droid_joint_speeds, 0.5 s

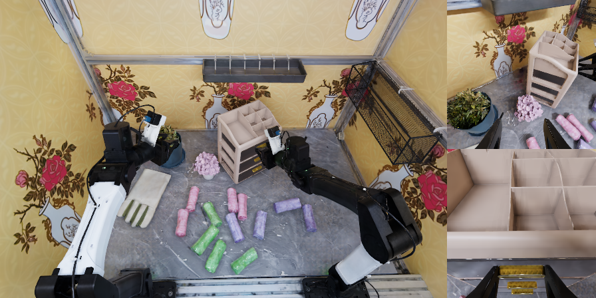R joints 21 93 55 16 -9 -3, 447 -107 209, 81 47 -36, 51 -86 0, 47. L joints 1 70 68 -24 33 14, 367 216 345, 77 -54 -35, -57 -82 0, 45. Camera -140 63 885, 65 -2 -76, -2 -100 1

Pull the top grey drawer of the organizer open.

[-0.05, -0.38, -0.36, -0.03, -0.06, -0.02, 0.96, 0.00, 0.00, 0.00, 0.00, 0.00, 0.00, 0.51]
